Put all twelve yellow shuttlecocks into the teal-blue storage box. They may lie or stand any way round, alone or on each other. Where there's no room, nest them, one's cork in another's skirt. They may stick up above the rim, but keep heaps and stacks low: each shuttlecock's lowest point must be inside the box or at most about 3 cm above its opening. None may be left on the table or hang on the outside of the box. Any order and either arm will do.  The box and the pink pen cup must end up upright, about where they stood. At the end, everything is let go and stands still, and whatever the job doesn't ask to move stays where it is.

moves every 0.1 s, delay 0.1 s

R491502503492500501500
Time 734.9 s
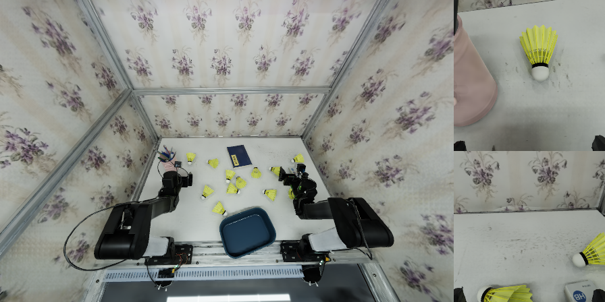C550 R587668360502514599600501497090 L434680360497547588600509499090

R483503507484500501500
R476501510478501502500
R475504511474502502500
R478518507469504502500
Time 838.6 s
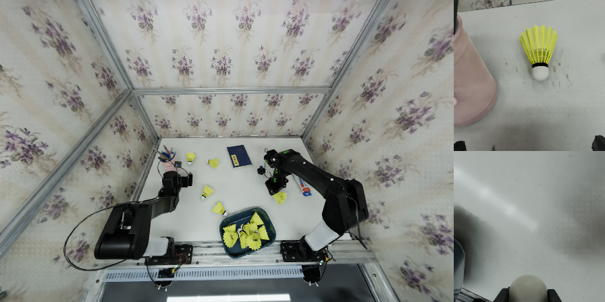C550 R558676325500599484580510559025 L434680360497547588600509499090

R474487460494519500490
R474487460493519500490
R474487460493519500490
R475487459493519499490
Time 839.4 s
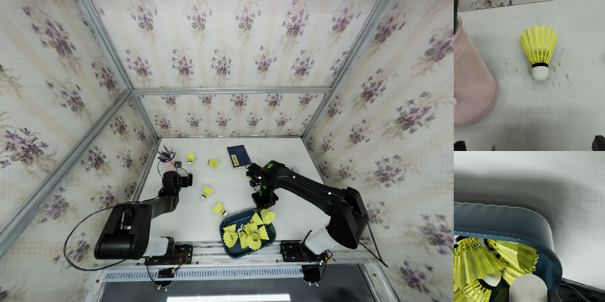C550 R539674303498596473594511533025 L434680360497547588600509499090

R491497481496511500490
R497503488498508501490
R500507493499505502490
R498506496501503503490
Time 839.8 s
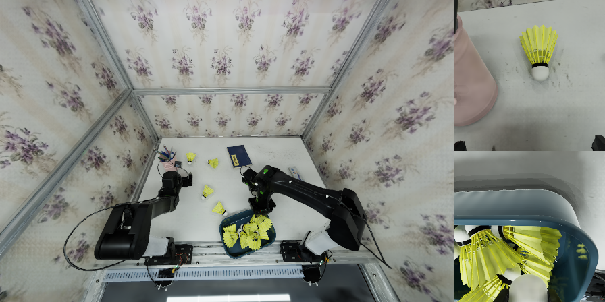C550 R537675297498595469597509523025 L434680360497547588600509499090

R495503499502501504490
R495502499502501504490
R496502499502501504490
R497503499501501503490
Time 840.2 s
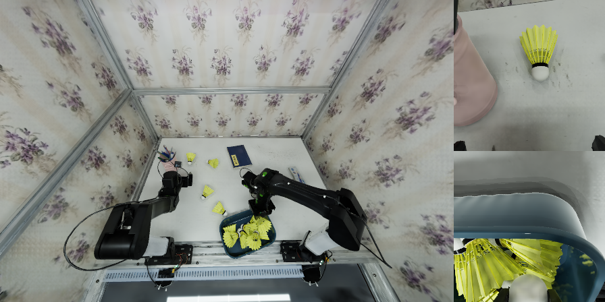C550 R536679296498595469597509521025 L434680360497547588600509499090

R497503499501500503490
R497501500501500503490
R498499499501500503490
R498498499
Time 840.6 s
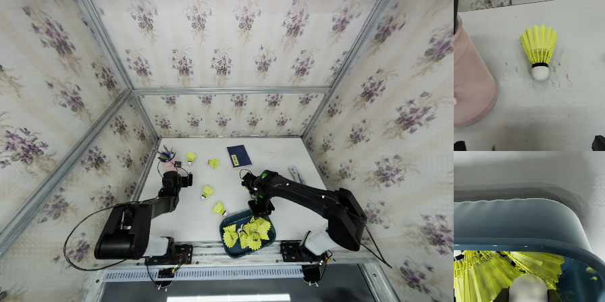C550 R536680296497595470597509521025 L434680360497547588600509499090

R499497499
R499496499
R499496498
R499496498
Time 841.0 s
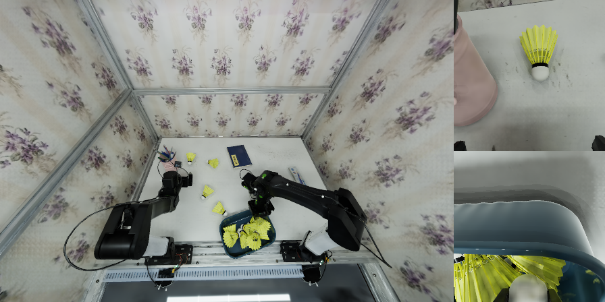C550 R536681296497595470597510521024 L434680360497547588600509499090

R499496499
R499496500
R500498500
hold
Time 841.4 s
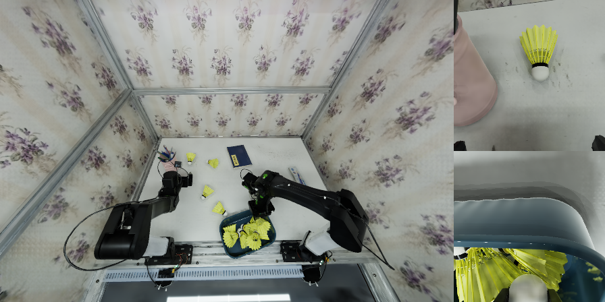C550 R536680296495595470597511521024 L434680360497547588600509499090

hold
hold
R500500500500500500514 L507499494492501503500
R500500500500500500514 L514498488485503506500
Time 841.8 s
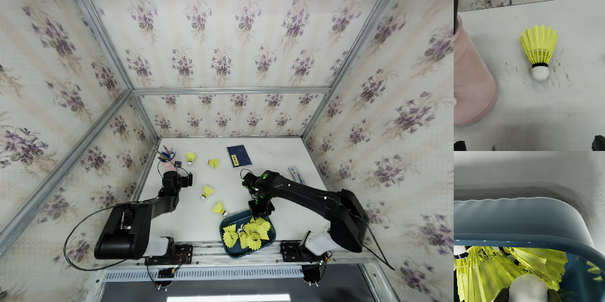C550 R536680296495595470597512521026 L434681359497548588600509499090

R508491505501503499510 L520496484479505508500
R515483511502505498500 L520497481475505510500
R525480517505511496500 L518508474470505511500
R532480522508516494500 L516515469467505512500
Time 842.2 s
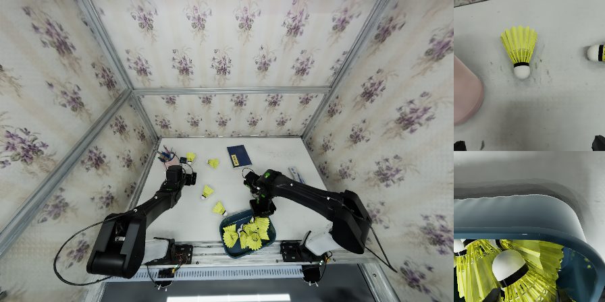C550 R538678297494595471598512517037 L442675358499559581599514491090

R537483523510518492500 L515515465467505512468
R540486523510520491500 L514512465467506512468
R541488523510521491530 L514513465467506512484
R542490523509521491530 L514514465466507511500
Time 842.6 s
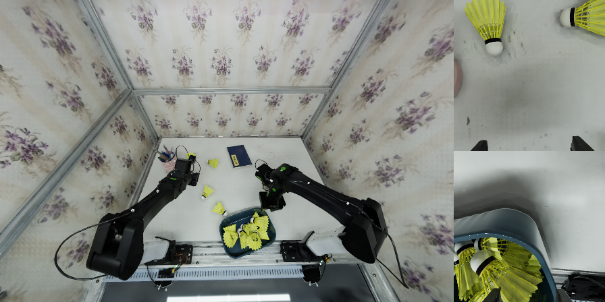C550 R547672304492598481600508499044 L449675353499577563596519479058

R542490522509521491516 L514512463466508510500
R542491522509521491500 L513509463467508510500
R542490522509522492500 L514507462467509509500
R542490522509522493500 L516507461467509508500
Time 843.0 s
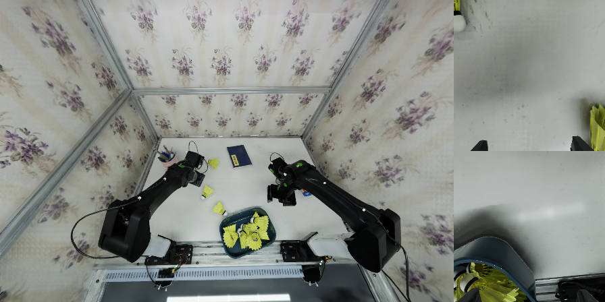C550 R559668311493599492597505477067 L456676348496591541592519466058

R542489523510522494500 L516506460467510506500
R541488524510521495500 L516504459467510505500
R539487525511520496500 L515502460467510504500
R535487526512519497500 L514501462469510504500
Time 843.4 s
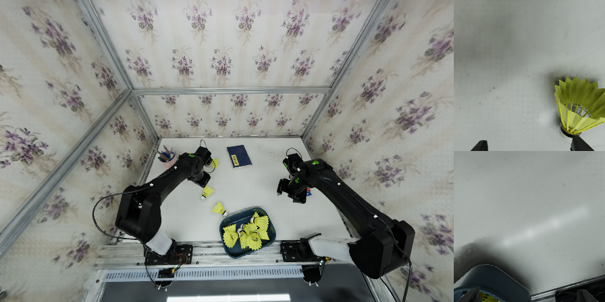C550 R571666316496600501589504455067 L463676342494598517587513453058

R526487524511514497500 L510501465473508503500
R522487523510512498500 L504501468479506503500
R520488522509511498500 L500500473483504502500
R519489520509510498500 L499500478487503502500
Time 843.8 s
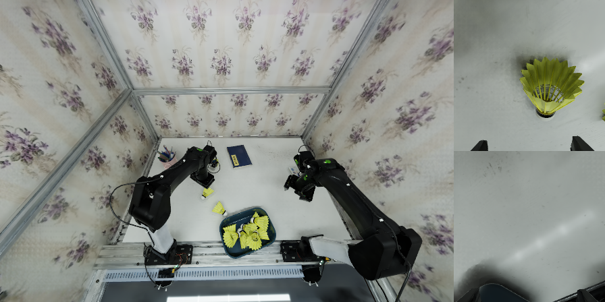C550 R579663320497600508581507442067 L467676337494600499584505445058

R517490518508509498500 L500500482489503502500
R514490517508507498500 L500500484490502502500
R513490517508506498500 L500500485491502502500
R511491515507505497500 L499500486492502502500
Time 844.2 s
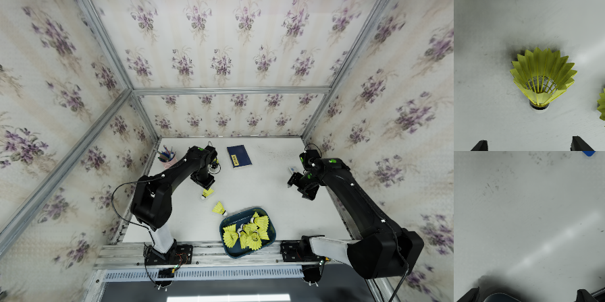C550 R583663322497599511576509436067 L468676335493600495583502444058

R511491515507505497500 L498500487492502502500
R512491515507505498500 L498500487492502502500
R514491516507506498500 L498500488493501502500
R511491514506505498500 L498500489494501501500
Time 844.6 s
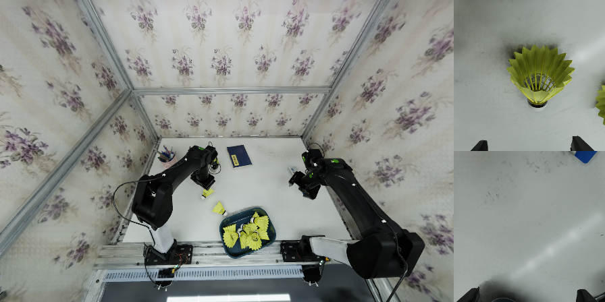C550 R584662323498599513574511433067 L468676334493599492582501443058

R508492513506503498500 L499500491496501501500
R506492512505502498500 L499500495
R506493511505502498500 L500500498
R505493511505502498500
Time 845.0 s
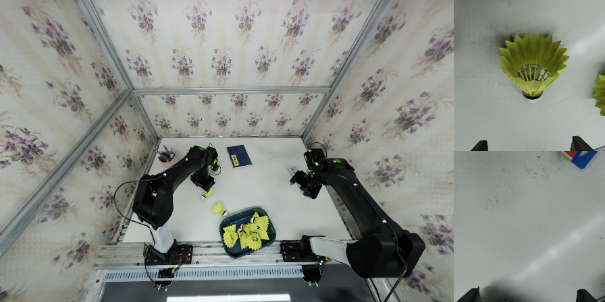C550 R586662324498599515572512432067 L467676332492599488582500442058

R505493511505502498500
R505494509504502498500
R504496506503501498500
R503499503
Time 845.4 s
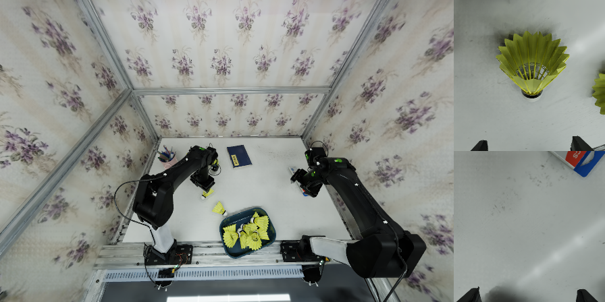C550 R586660326499598518572514432067 L467676332492599488582500442058

hold
hold
hold
hold
